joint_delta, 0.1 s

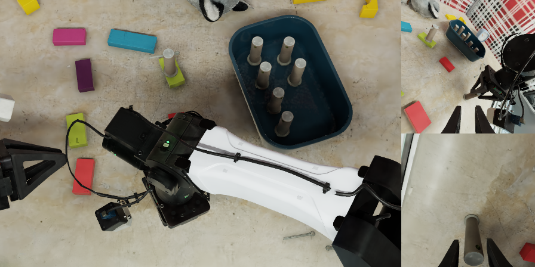R joints 60 115 88 -58 -6 -57, 185 49 60, -5 12 -99, 90 44 1, 31. L joints 18 65 35 -47 71 33, 224 209 168, 36 -87 -33, -59 -49 64, 15. Camera -2 0 853, 36 0 -93, 0 -100 0

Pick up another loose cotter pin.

R500493520460502500501 L500500500500500500499
